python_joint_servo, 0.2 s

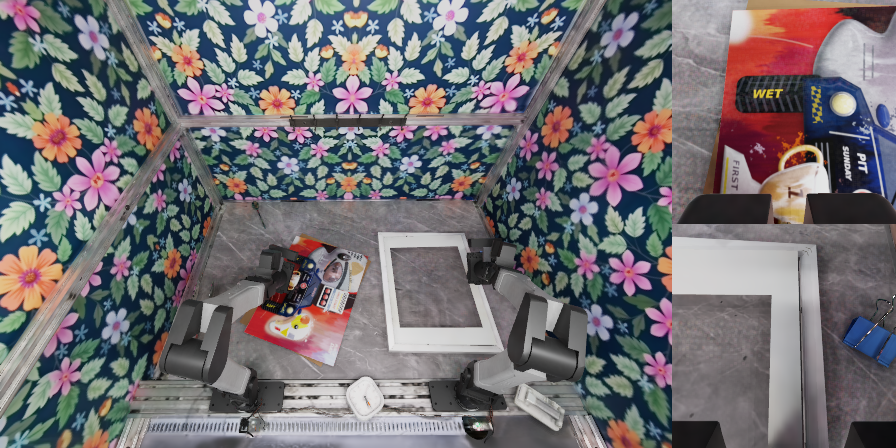R joints -20 90 48 -9 -8 -17, 344 -414 42, 63 -7 -77, -2 -100 7, 20. L joints -11 89 40 -2 3 8, 335 235 18, 61 -18 -77, -33 -94 -4, 0. Camera -103 47 903, 63 1 -78, 0 -100 -1
right.servo_j([-0.341, 1.576, 0.830, -0.155, -0.146, -0.294])
right.gripper.move(0.020)
left.servo_j([-0.195, 1.556, 0.699, -0.031, 0.059, 0.131])
left.gripper.move(0.000)

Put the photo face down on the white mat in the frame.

right.servo_j([-0.342, 1.579, 0.830, -0.168, -0.155, -0.288])
right.gripper.move(0.038)
left.servo_j([-0.256, 1.546, 0.678, -0.041, 0.051, 0.069])
